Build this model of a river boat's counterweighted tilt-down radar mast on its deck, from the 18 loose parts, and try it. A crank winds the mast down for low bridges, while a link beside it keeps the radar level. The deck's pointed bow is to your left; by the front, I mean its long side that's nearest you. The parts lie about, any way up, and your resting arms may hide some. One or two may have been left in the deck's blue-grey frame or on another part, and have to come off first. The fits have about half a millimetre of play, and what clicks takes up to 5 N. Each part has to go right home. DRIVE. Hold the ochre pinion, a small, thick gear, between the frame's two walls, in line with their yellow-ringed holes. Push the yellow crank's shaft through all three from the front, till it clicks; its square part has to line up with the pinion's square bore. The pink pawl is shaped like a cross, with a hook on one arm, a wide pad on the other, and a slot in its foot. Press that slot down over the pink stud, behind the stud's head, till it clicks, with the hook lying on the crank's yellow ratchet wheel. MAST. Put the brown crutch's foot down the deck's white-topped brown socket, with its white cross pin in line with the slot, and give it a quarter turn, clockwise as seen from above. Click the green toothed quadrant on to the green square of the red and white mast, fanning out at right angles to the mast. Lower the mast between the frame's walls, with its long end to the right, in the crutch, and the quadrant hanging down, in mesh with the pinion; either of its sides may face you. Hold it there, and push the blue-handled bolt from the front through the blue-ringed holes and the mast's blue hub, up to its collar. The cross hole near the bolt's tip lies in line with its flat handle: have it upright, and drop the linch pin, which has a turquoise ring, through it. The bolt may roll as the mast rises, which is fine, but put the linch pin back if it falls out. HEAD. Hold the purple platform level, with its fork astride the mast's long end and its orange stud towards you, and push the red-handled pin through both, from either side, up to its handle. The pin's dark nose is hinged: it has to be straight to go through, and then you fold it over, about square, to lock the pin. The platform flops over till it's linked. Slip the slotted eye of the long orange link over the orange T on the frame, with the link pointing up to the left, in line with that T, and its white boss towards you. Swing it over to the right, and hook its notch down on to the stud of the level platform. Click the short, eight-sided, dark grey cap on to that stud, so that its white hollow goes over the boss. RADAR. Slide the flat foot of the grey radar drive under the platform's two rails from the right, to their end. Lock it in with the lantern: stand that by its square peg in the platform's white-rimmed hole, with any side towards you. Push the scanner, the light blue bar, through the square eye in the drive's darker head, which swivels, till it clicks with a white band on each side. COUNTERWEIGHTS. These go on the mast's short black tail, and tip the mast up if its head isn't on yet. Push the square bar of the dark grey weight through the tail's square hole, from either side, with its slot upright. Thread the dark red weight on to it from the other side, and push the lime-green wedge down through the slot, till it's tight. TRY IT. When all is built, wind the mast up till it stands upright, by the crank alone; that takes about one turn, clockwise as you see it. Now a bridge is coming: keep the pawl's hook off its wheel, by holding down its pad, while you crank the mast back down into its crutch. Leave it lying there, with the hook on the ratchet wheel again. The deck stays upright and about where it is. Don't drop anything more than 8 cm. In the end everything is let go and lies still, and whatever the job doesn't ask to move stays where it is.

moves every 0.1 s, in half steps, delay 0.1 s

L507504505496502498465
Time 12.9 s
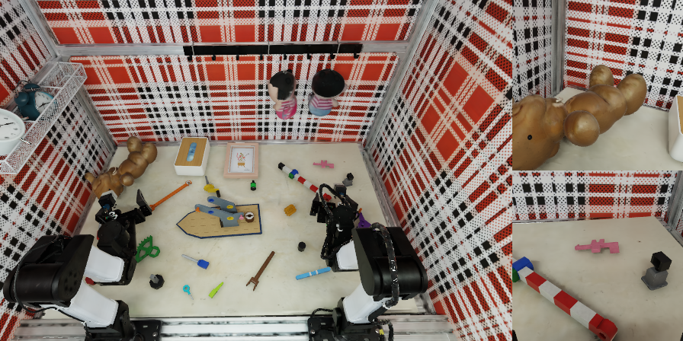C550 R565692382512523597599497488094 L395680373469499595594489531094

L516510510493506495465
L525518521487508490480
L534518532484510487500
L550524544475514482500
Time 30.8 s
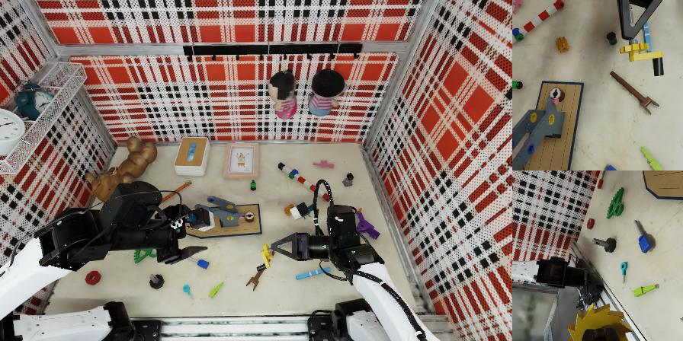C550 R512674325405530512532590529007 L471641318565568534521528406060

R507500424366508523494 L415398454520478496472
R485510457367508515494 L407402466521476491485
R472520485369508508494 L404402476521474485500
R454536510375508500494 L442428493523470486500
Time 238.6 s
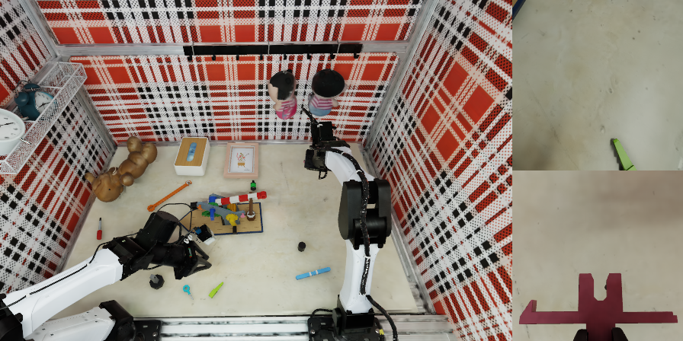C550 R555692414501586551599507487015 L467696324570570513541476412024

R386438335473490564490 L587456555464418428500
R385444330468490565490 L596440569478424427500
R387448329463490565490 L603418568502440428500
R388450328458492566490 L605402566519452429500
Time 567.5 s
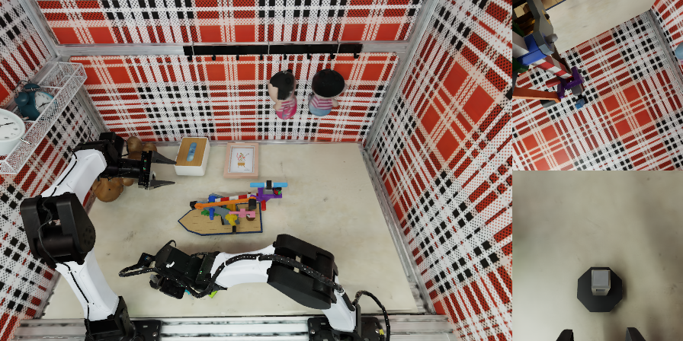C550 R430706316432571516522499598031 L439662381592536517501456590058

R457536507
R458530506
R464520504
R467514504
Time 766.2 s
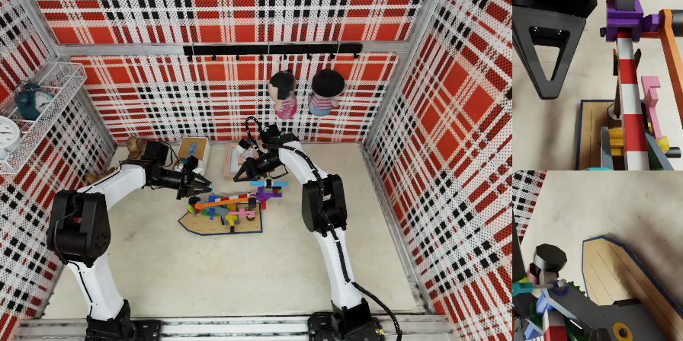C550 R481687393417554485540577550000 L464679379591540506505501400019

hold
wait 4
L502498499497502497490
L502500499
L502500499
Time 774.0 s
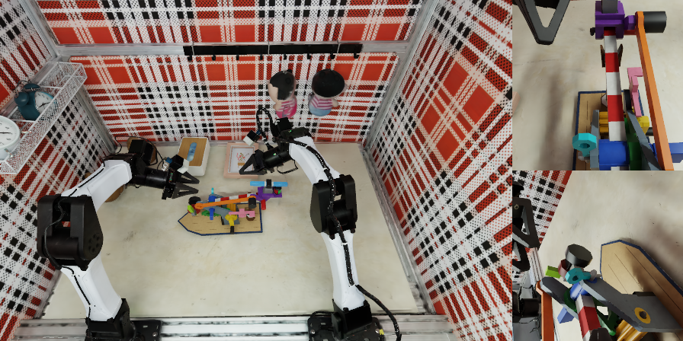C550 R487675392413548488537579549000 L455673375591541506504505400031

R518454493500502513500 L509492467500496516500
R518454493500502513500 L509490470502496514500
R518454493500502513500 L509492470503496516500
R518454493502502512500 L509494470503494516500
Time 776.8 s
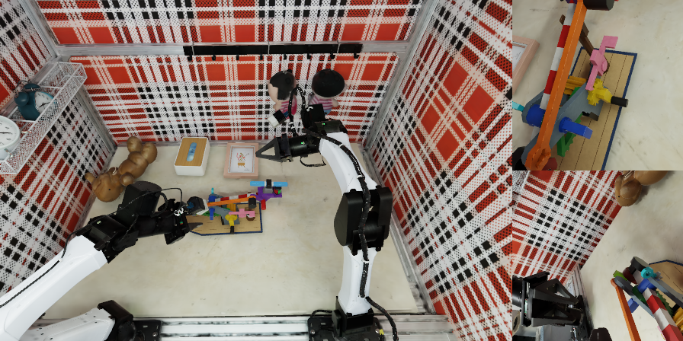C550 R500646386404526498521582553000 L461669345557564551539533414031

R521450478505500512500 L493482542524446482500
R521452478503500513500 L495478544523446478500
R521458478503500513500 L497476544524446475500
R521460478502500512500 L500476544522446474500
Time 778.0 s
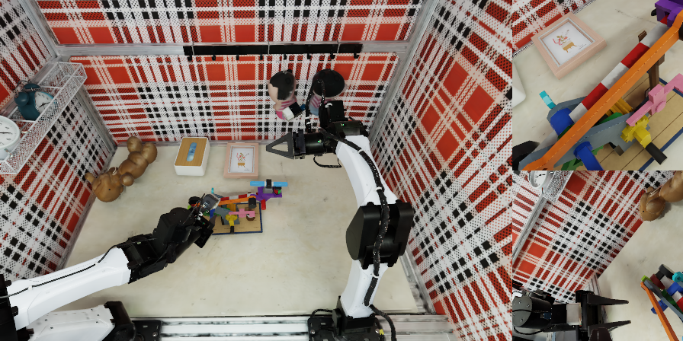C550 R507633378401516501514581557000 L468675353535547581580530448031

R521460478505500512500 L503490519518462472500
R519464476503500513500 L501490517517464473500
R519464476503500513500 L502492514517466473500
R519462476505500512500 L499494511517468473500
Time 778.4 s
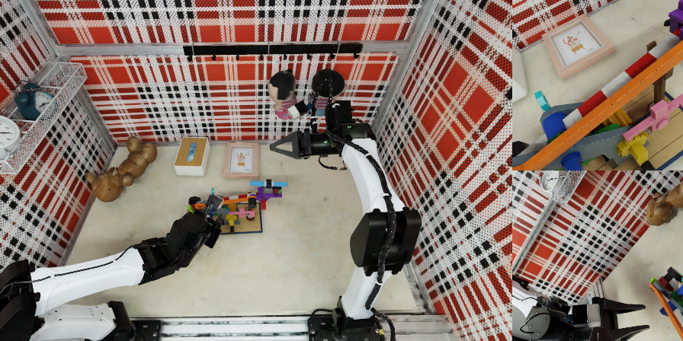C550 R510629375401512502511581558000 L471677354528542586587526459031

R519460479506498511500 L499496508516468476500
R519460479506498511500 L498498507516470476500
R521464478505498512500 L499496506516470476500
R522462474506500511500 L497498505516470476500
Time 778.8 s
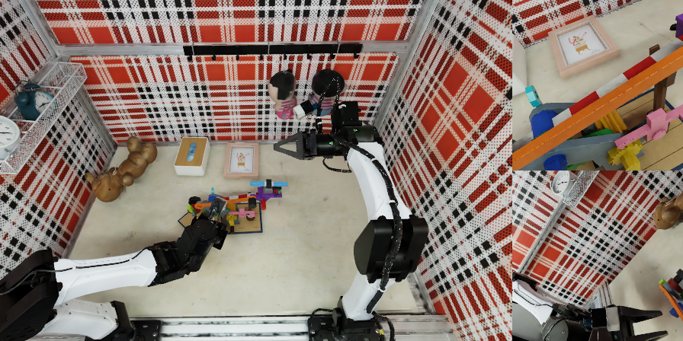C550 R512625373400509502509580559000 L474680355523539589592522467031

R523458468510502509500 L497498505515472477500
R522464466509502508500 L497500503515472477500
R521470469508504506500 L496500501515474480500
R521476475505504506500 L496500498515474480500
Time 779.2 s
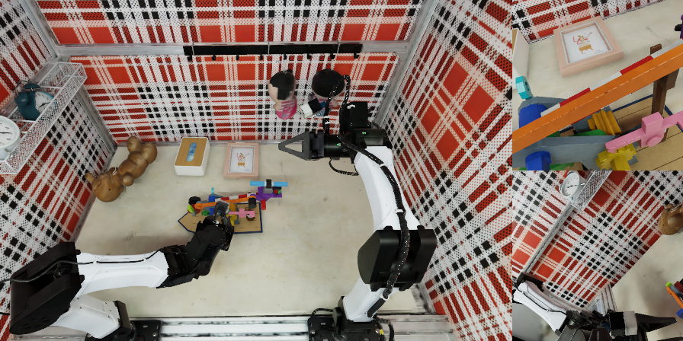C550 R515620368400506504507578563000 L477684355518535592595518474031

R522478476504504505500 L493500498515474480500
R522476476505504506500 L493500498516474479500
R522476476505504506500 L495500497516476479500
R522480474504506505500 L495500497515476480500
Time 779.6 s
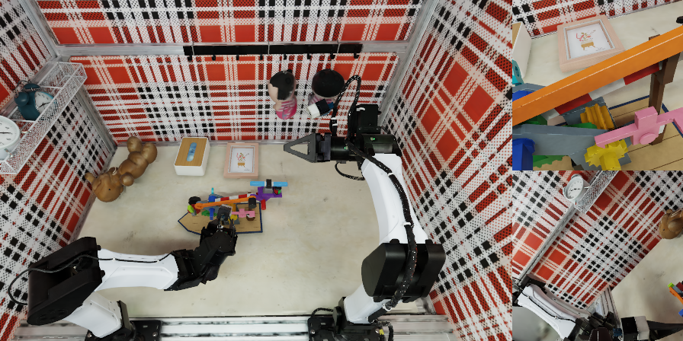C550 R518617364400505507509576564000 L479688355514533593597515480031

R521480472504506505500 L493500495515476480500
R520482471505506503500 L492500494515476480500
R520482471505506503500 L493500495516478482500
R520484473505506503500 L493498495516478482500
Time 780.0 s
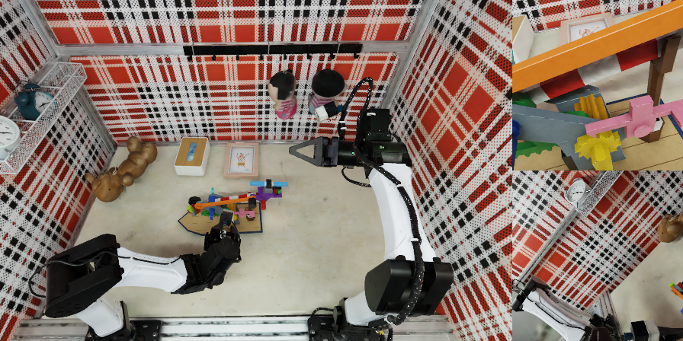C550 R520615360401505511511575566000 L480692354511531594598513485031

R521486475503506503500 L493498495516478482500
R520488473503508503500 L492498494516478482500
R518490472503508503500 L494498492516480482500
R513494481 L493488495514482483500
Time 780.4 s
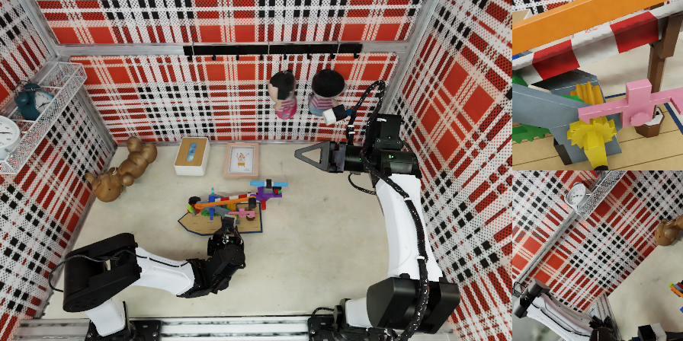C550 R523614355401504515513573567000 L481696353507529595599511489031

R509494492 L490480498514484483500
R505496503 L489474499513484484500
R505498506 L489476499511486485500
R505498503 L489480499511488488500
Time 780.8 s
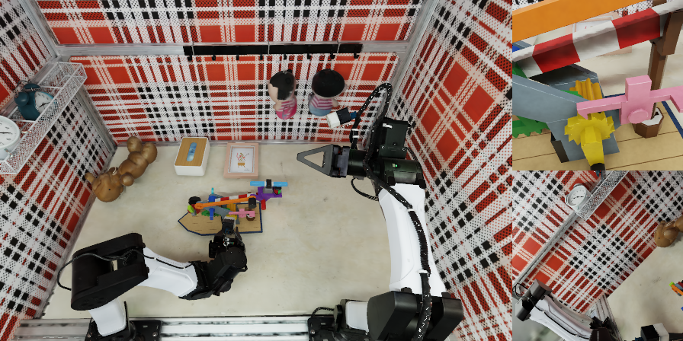C550 R523613354401504517514573567000 L481697352506527596599508491031

R504496502 L489480499509488490500
R503496500 L489484499509490492500
R503496500 L489490499505492496500
L492496499503494497500
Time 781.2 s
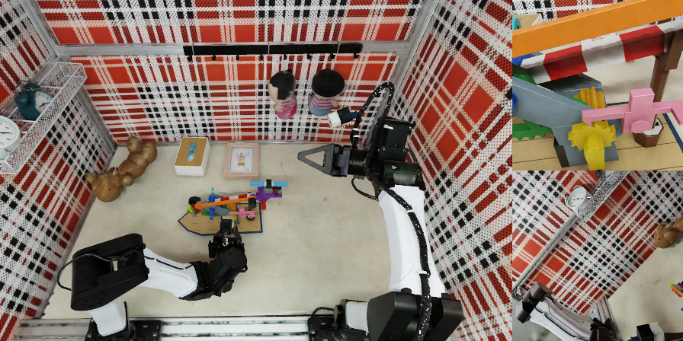C550 R524613354401503517514573567000 L481694352504523597600504495031

L493500498
L496502498
hold
L499504498
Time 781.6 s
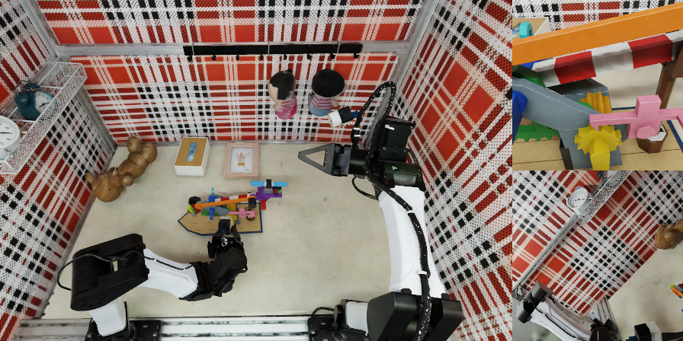C550 R524613354401503517513573567000 L480694352502522598600503498031

L499504498
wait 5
R504500489500502500500 L503510497500500500500
R507500481500506500500 L506518495502498499500
R513498471500508500500 L506526492503496497500
R513498469500508500500 L506526492505494496500
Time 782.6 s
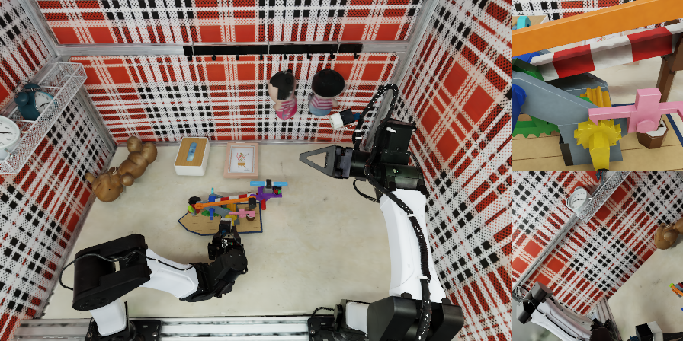C550 R525613352402503518515572567000 L480696352502522597600504497031

R511500470497508500500 L503522495508492494500
R511506473494508502500 L503518495508490491500
R511510473493508501500 L504524492508488491500
R511512473494510502500 L505530491509488490500
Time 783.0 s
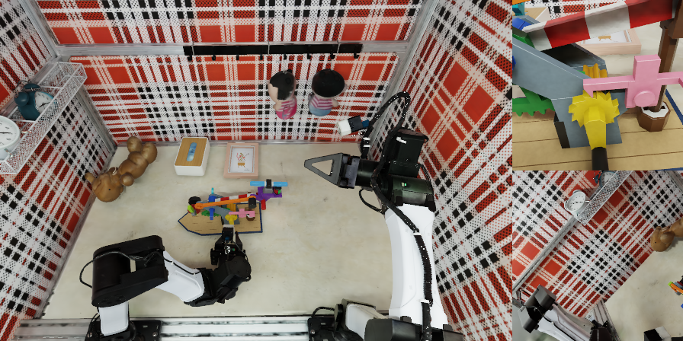C550 R527612346403503524518572567000 L481702350499521598600505499031

R510512474493510501500 L506530492509488490500
R510512474491510502500 L507528496509488490500
R508514478490508503500 L507516499508490488500
R510518481485510504500 L507508502508492488500
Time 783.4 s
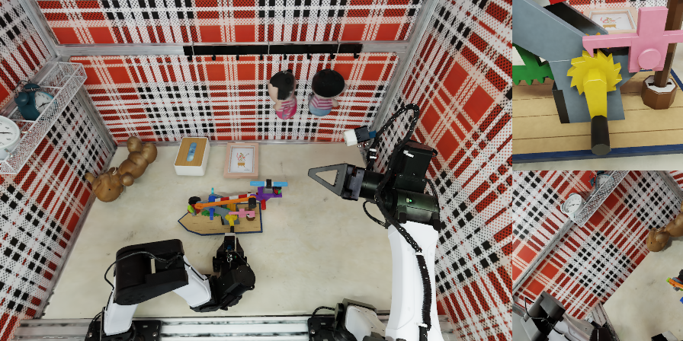C550 R529613342404502528521572566000 L481709348497520598600506502031

R509520482484508506500 L504500502507494489500
R509518482484510506500 L504496502506494492500
R506520482484508506500 L505492503505496493500
R506520485482508507500 L505494503503496495500
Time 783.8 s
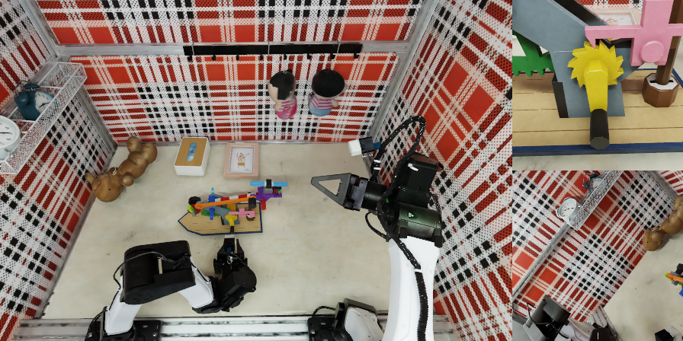C550 R530616338406502534524576561000 L481710348495518598600503504031

R507522486481508508500 L505494503503496495500
R507524489478508508500 L504496502
R508524491478508508500
R506524492476508509500
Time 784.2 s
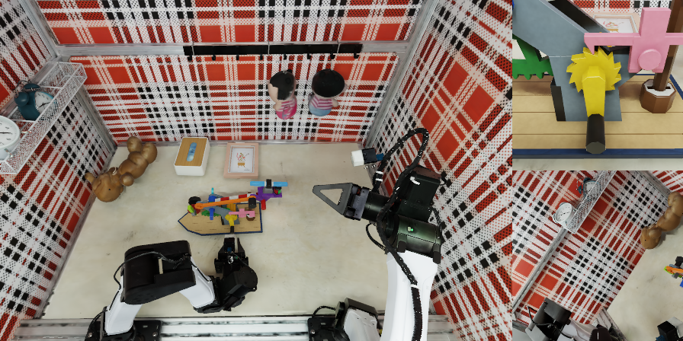C550 R531620335408503538524581554000 L482709348494517598600500506031

R508526494475508510500
R505530493473506512500
R506530495473506512500
R505528496472506513500
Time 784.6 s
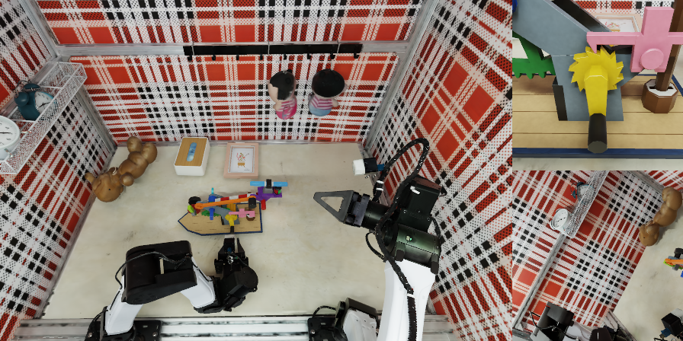C550 R532624333409503542523586545000 L482709348494517598600500506031

R506526498472506513500
R506528501470506514500
R506528501470506514500
R506528501470504514500
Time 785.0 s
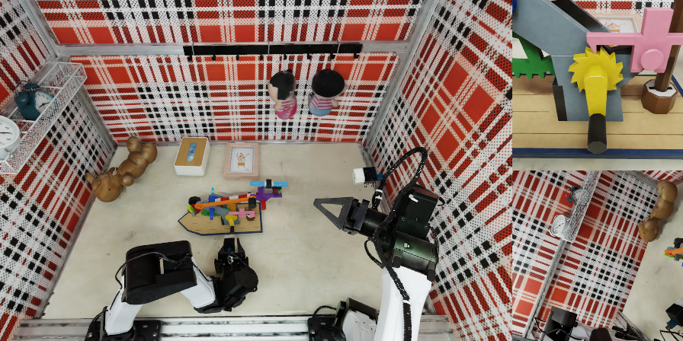C550 R533628332410503544520592534000 L482709348494517598600500506031

R504528502470504514500
R505528503469504516500
R504530505469502516500
R505528506469502516500
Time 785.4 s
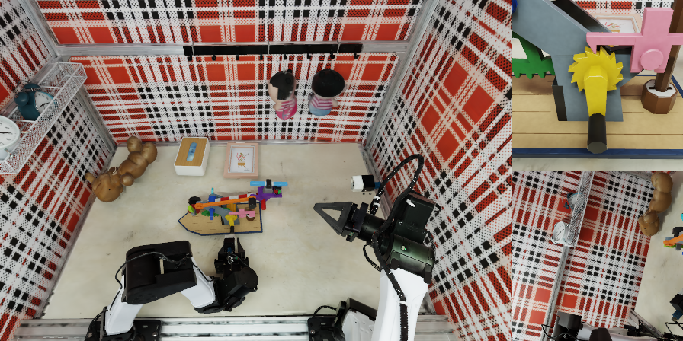C550 R533632332411503546515596523000 L482709348494517598600500506032

R504528507470502514500
R504528507470502514500
R503530510469500516500
R503530510470500514500
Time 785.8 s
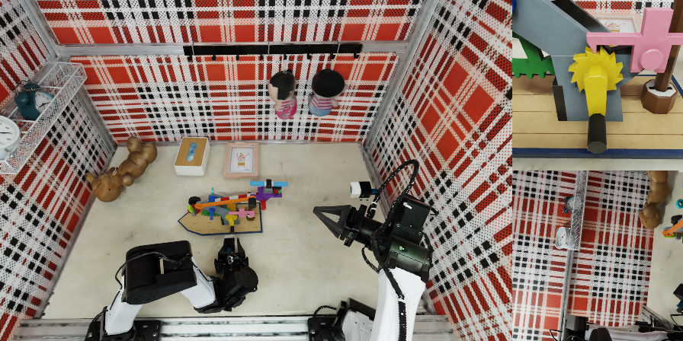C550 R534637332411503546508599508000 L482709348494517598600500506032

R502530512472498516500
R502530514473498515500
R502528514475498513500
R502526514478498511500
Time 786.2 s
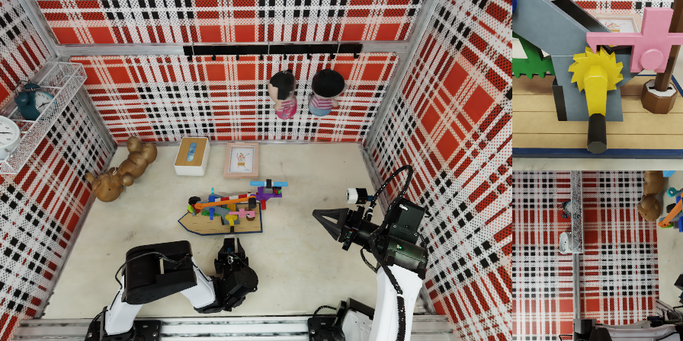C550 R534642334411503545501600495000 L482709348494517598600500506032

R500524516481498505500
R500526516484498503500
R503528519484500500500
R504532520485502497500
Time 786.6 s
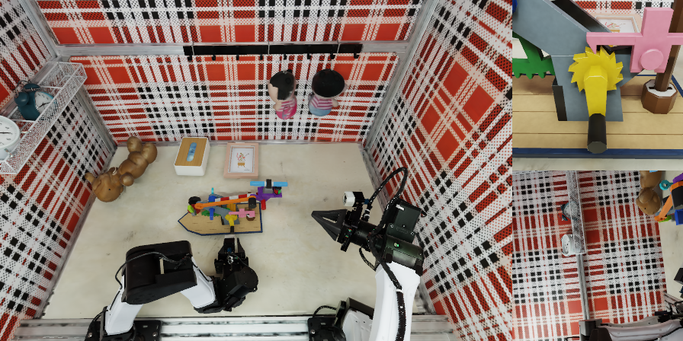C550 R534645335410504544498599487000 L482709348494517598600500506032

R503534519483504496500
R501536517485504494500
R501536517485504494500
R503534519486504493500
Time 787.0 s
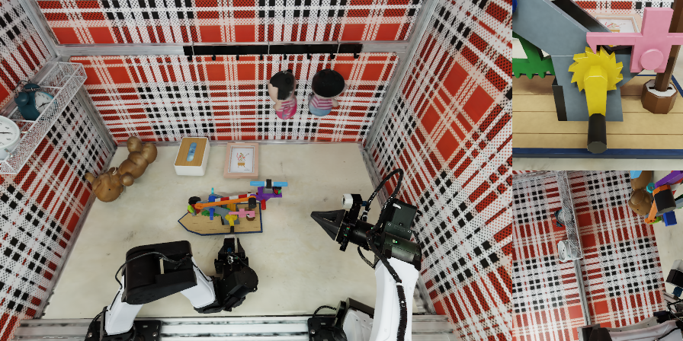C550 R534649336411507545498598481000 L482709348494517598600500506032

R502534522486504493500
R502536522486502493500
R502536522486502493500
R502534522488502492500
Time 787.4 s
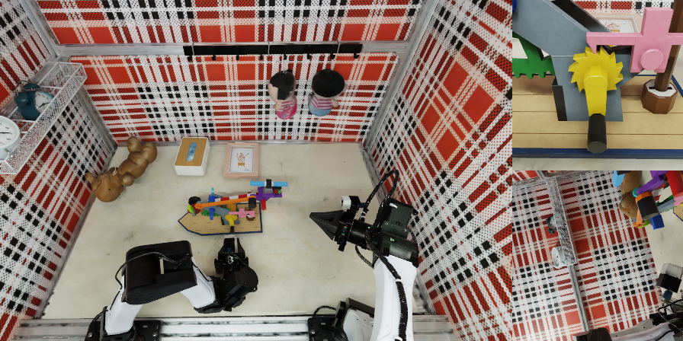C550 R535653338411511545500597475000 L482709348494517598600500506032

R503534519491504492500
R501534517491504492500
R501536517491504492500
R501532520491502492500
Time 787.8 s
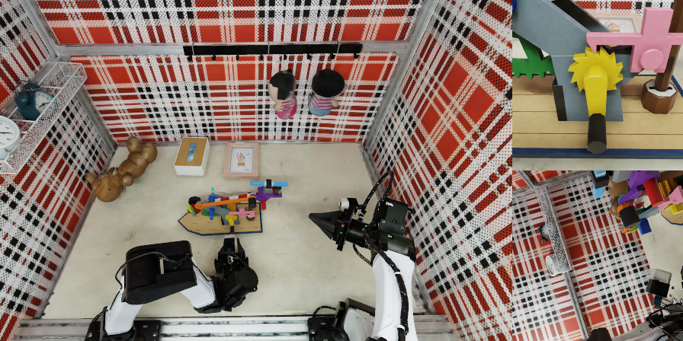C550 R535658341412516545501595469000 L482709348494517598600500506032

R501534520491502492500
R499534521491502492500
R499536521492502491500
R499536521492502491500
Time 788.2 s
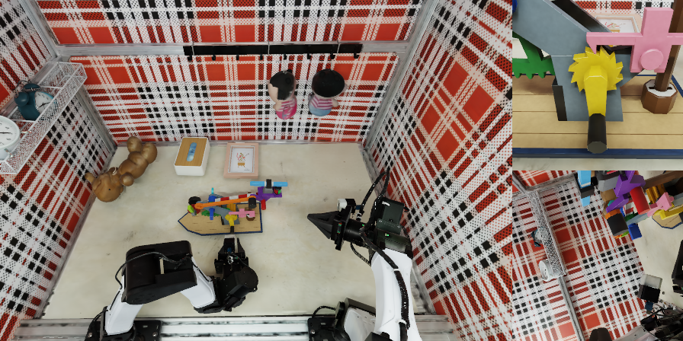C550 R535662342413520545503594466000 L482709348494517598600500506032

R499534521494504489500
R499534521494504489500
R499534521494504489500
R501534523492504491500
